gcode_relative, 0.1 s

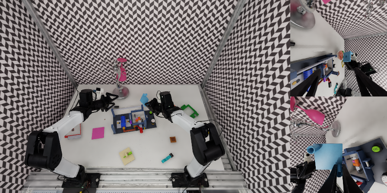R 409 -70 158, 53 68 -51, -18 -50 -85, 14. L 417 140 199, 55 -74 -37, 2 -44 90, 80. Camera -107 -60 880, 63 0 -77, 0 -100 -1

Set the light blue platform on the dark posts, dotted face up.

T1 G91 G1 X-1.0 Y7.8 Z7.1 A3.4 B-0.6 C1.8 S0.0
T2 G91 G1 X-3.8 Y-5.4 Z4.7 A-3.5 B0.5 C-2.1 S80.9
